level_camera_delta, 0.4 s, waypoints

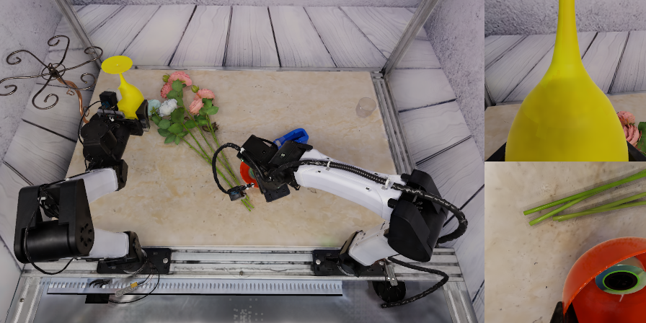R 69 743 306, -8 97 21, -36 -22 91, 4. L -321 639 521, 13 4 99, 99 1 -13, 76. Camera 846, 0 89 46, 100 0 0

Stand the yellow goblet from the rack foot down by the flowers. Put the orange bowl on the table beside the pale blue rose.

R382510463497440496496 L540530453456511454460
